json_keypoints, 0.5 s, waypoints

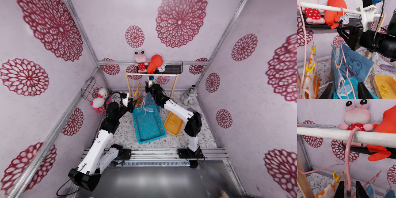R 489 64 385, 92 39 -2, 39 -92 -3, 17. L 301 164 371, 82 -55 -11, -54 -83 14, 36. Camera -112 56 891, 63 0 -77, 0 -100 0
{"right": {"points": [378.7, 16.6, 387.1, 481.7, 80.8, 385.8, 496.2, 47.2, 384.8]}, "left": {"points": [201.5, 230.5, 384.9, 285.4, 140.7, 375.3, 315.7, 187.4, 367.5]}}

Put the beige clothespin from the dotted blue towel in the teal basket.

{"right": {"points": [378.6, 16.9, 385.4, 482.4, 78.7, 382.4, 494.1, 52.1, 381.3]}, "left": {"points": [201.5, 230.6, 384.6, 285.0, 140.2, 375.1, 316.0, 187.8, 367.3]}}
